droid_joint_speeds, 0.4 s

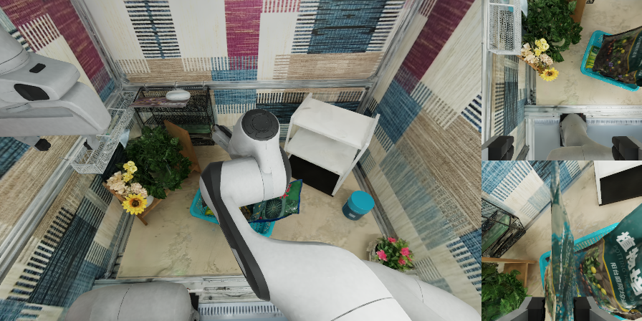R joints -27 -47 64 -135 45 133 99, 377 56 395, 44 14 -89, -55 -74 -39, 22. L joints 2 -46 6 -114 5 69 54, 239 373 623, 0 0 -100, -1 -100 0, 78. Camera -32 55 889, 63 -1 -77, -3 -100 -2

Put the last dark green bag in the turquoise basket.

[-0.01, 0.02, 0.07, -0.06, 0.05, 0.10, -0.02, 1.00, 0.00, 0.00, 0.00, 0.00, 0.00, 0.00, 0.00, 0.00]
